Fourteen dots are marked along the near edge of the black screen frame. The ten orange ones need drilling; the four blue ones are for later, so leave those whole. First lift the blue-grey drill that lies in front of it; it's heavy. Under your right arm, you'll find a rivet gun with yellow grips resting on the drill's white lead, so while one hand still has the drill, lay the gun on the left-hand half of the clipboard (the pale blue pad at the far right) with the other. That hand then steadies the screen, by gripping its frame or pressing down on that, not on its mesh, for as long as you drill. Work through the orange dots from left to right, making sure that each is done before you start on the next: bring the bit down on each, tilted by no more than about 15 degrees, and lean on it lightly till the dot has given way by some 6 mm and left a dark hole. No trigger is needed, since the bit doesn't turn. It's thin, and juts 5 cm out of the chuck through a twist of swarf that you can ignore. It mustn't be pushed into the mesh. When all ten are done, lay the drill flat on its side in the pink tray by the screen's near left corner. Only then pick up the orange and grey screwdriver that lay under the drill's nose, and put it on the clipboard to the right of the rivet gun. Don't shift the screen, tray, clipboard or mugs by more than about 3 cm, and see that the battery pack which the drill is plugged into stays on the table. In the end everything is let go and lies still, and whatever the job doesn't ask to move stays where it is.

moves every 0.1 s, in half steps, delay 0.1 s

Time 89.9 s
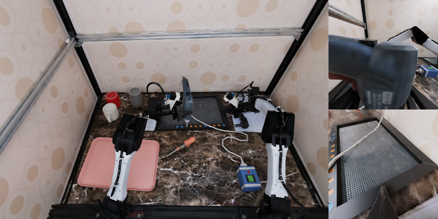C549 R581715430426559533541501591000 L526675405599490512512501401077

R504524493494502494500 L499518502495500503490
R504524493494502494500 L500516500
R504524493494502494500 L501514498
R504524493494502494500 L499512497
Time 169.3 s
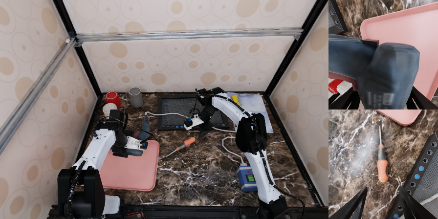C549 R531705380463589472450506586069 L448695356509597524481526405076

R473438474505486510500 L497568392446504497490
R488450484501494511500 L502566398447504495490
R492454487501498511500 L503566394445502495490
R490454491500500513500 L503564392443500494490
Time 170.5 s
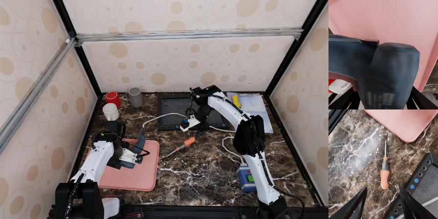C549 R526698376463588470442503582069 L440701347494597522471520406076

L519552407444494484490
R501506503 L521550408444494484490
R501506503 L521550408444494484490
R500506500 L523548411446494485490
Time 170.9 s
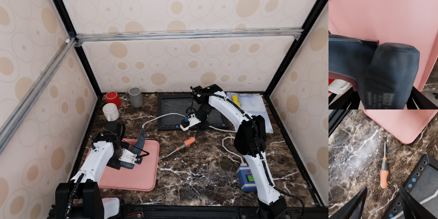C549 R526696376462588471442502582069 L440702346494598521471518406076

R500506500 L522544413448496485490
R500504500 L518536420454496487490
R501506503 L514522431461498490490
R501504503 L508512442470498495490
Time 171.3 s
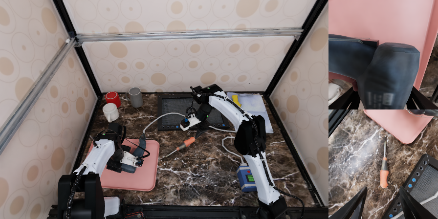C549 R526696376462588472442502582069 L441706342498599510474509404076

R499504502 L505506451476500496490
R500506500 L503502457480500498490
R502506501 L503502463484502499490
R503508499 L502502469485502500490
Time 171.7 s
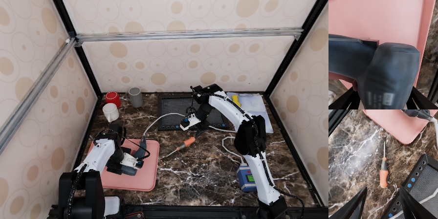C549 R526695376462588472442501582069 L442707339500600504475504403076

R503508499 L501500477489502501490
R501508498 L500500485494502500490
R503506499 L499500491
R502506501
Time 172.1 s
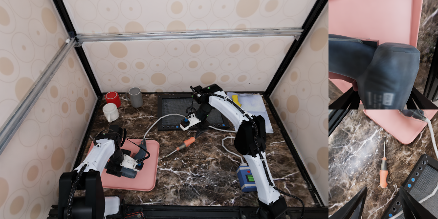C549 R526695376462588472442501582069 L442707336500600500475500403076

R502506501
R501506498
R501506498 L500514500
R500506500 L500526500
R502506501 L500540500
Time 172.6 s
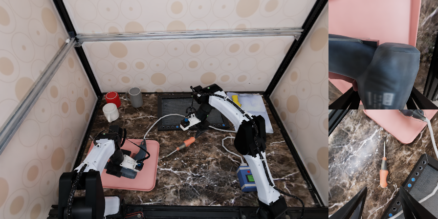C549 R526696376462588472442501582069 L442708336500600499474499403076

R500506500 L499546502
L499544508
L498542512
L500528515
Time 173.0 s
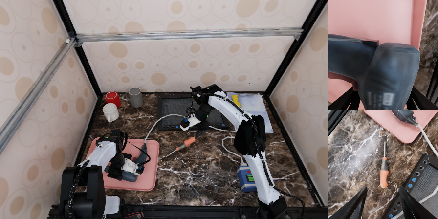C549 R526696376462588472442502582069 L442714334501600497474497403076

L499518510
L497510503
L498508499
L498508499499500502519
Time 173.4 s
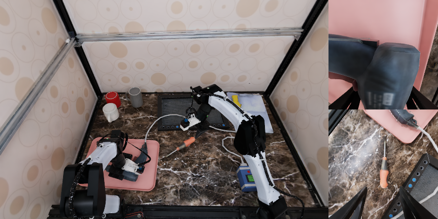C549 R526696376462588472442502582069 L442716336501600500474500403076

L499508497499500502519
L497506497497500501517
L497506495
L497506491
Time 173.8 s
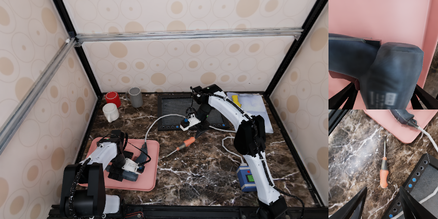C549 R526696376462588472442502582069 L443716337501600501474501403093

L497506491
L498468493
L498430493
L498396493
L498382487
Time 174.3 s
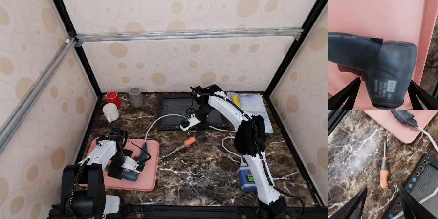C549 R526696376462588472442502582069 L442711338501600501474502403093

L499382477493500502500
L498388466487500502500
L500426462485500501500
L500464462487500502500
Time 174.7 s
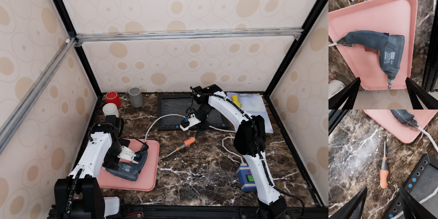C549 R526696376462588472442502582069 L442692341501600505474505404094

L500492462487500502500
L498496472491500501500
L498496480
L497496484
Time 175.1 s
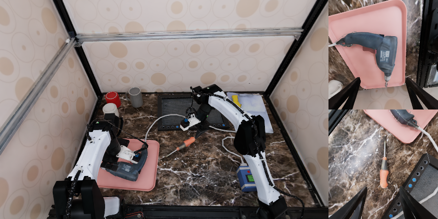C549 R526696376462588472442502582069 L442689338501600501474501403094

L497498489
L498500493
L499502496
hold
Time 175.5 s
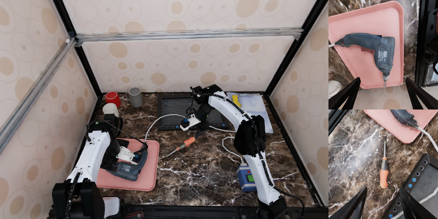C549 R526696376462588472442502582069 L442689337501600500474500403094

hold
hold
R491528495500502500494
R482556490500504500494
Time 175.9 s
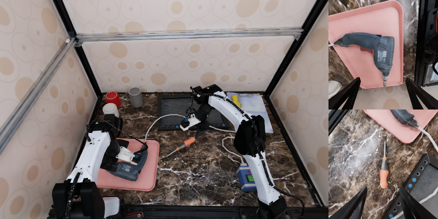C549 R526697376462588471442502582068 L442689336501600499474500403094

R475574488502506501500
R468536500509504505500
R465524510517504507500
R468528515516504509500
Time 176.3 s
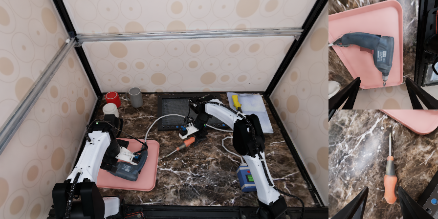C549 R526711372465588467445509583064 L442689336500600499474499403094

R480542510513502506500
R481538513512502508500
R480518517512500508500
R484504512511500506500
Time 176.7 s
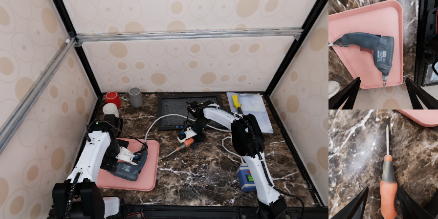C549 R525719372464588470446506584064 L442689336500600499474499403094

R484494510509500505500
R488494505505500504500
R489490501503500503460
R489490501503498503460
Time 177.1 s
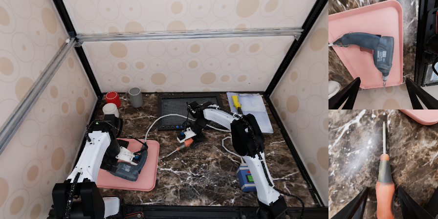C549 R524720374462588472446504584064 L442689336500600499474499403094

R490490499504498501460
R492490499502500501469
R496490501502500501469
R499490504502500501469
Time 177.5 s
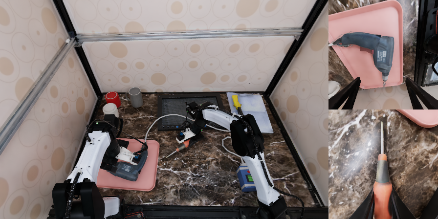C549 R523720373462588472445503584031 L442689336500600499474499403094

R504450506501504503490
R510408507501506503490
R531374516501516503490
R546350525503526503490
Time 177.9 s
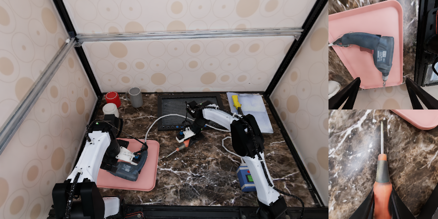C549 R522717373462588472446504584031 L442689336500600499474499403094

R545384517501524503490
R534430507500516500490
R514472494496508499490
R503492490494502498490
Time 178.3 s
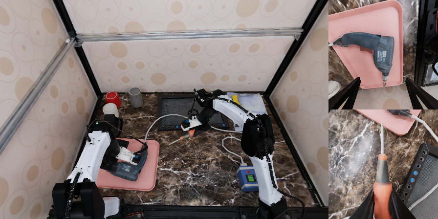C549 R528701378458589479456500590031 L442689336500600499474499403094

R501492492
R500492494
R499492497
R498492499
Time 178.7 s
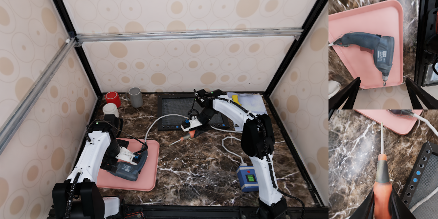C549 R529701376459589478456503590031 L442689336500600499474499403094

R497492501
R497494501
R497496501
hold
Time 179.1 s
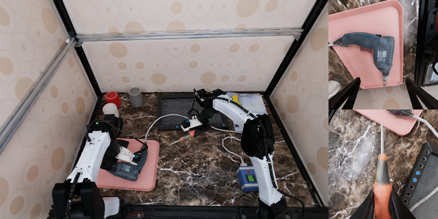C549 R529700377459589478456502590031 L442689336500600499474500403094

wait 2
R525498512500516500490
R551498523500532500490
R576500531502546501490
R589496543504554501490
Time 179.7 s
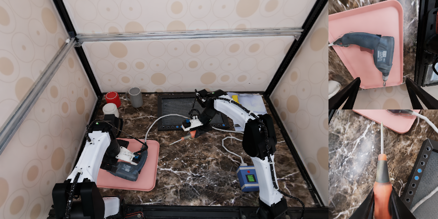C549 R532701376459589479463505593031 L442689336500600499474500403094

R588494552508556502490
R580496553508554502490
R579502549506554502490
R580502547506554500490
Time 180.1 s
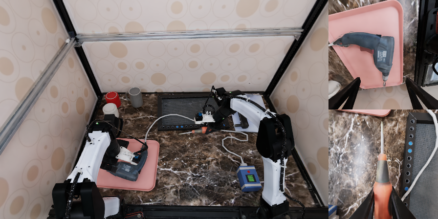C549 R546700382454588492491504599031 L442689336500600499474500403094

R581502547506556500490
R583500548507556498490
R587500549507556498490
R591502550507556498490
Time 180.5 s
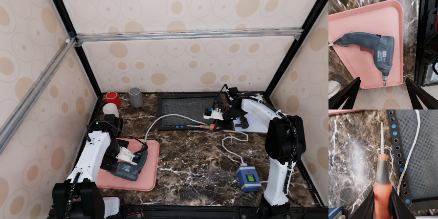C549 R558700386453588503517505598031 L442689336500600499474500403094

R591502550507556498490
R590502548508556496490
R590500548508556496490
R592500548508556496490
